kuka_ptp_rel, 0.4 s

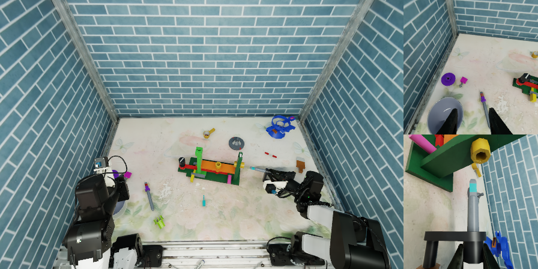R joints -14 72 12 32 -44 -90, 303 -257 109, 78 53 -34, 46 -12 88, 22. L joints 10 29 54 -57 -1 -1, 187 341 294, 84 17 -52, 20 -98 1, 38. Camera -126 62 903, 64 -1 -77, -1 -100 1

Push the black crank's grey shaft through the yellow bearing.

R: PTP_REL {A1 0.09, A2 0.24, A3 0.03, A4 0.21, A5 0.11, A6 -0.18}
R: GRIP(7.7)
L: GRIP(38.0)
